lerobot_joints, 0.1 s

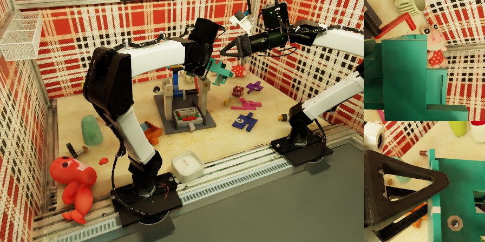R joints 50 49 60 -30 -5 21, 190 -60 342, 54 76 -36, 66 -64 -38, 24. L joints -65 72 66 -24 -33 -90, 247 7 304, 80 -42 -42, 21 -46 86, 44. Camera -517 394 640, 75 -32 -58, -39 -92 0
{"right_j1.pos": 49.6, "right_j2.pos": 49.4, "right_j3.pos": 59.5, "right_j4.pos": -30.5, "right_j5.pos": -5.2, "right_j6.pos": 21.1, "right_grip.pos": 27, "left_j1.pos": -64.6, "left_j2.pos": 72.2, "left_j3.pos": 66.2, "left_j4.pos": -24.1, "left_j5.pos": -33.4, "left_j6.pos": -89.8, "left_grip.pos": 48}

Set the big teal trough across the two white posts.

{"right_j1.pos": 49.6, "right_j2.pos": 49.4, "right_j3.pos": 59.5, "right_j4.pos": -30.5, "right_j5.pos": -5.2, "right_j6.pos": 21.1, "right_grip.pos": 26, "left_j1.pos": -65.1, "left_j2.pos": 69.8, "left_j3.pos": 65.7, "left_j4.pos": -20.4, "left_j5.pos": -34.7, "left_j6.pos": -90.6, "left_grip.pos": 0}
